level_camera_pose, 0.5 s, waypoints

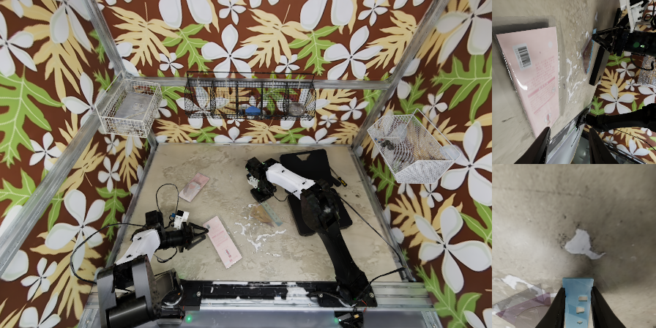R 84 868 480, 1 100 -1, 83 0 55, 26. L -154 795 292, 84 45 31, 37 -89 28, 39. Camera 882, 1 78 63, 100 -1 0
R521717370501600499583500555026 L461699323584545531537411528039

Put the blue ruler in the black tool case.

R524708369501600499584500555001 L461699323584545531537411528040
